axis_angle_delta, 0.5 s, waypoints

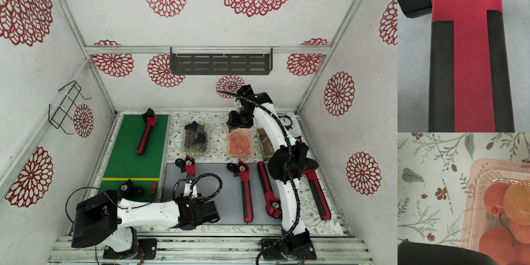R 499 -137 172, 32 21 -93, 5 -98 -20, 56. L 187 72 86, 75 2 -66, 0 -100 -2, 36. Camera -133 32 892, 63 1 -77, 0 -100 -1

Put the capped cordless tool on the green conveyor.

right position: -4.6 3.7 2.4; rotation: -0.25 0.34 -0.91 3.4; gripper: 1.5
left position: 0.5 -0.1 -2.0; rotation: -0.15 -0.90 0.42 3.8; gripper: 0.0
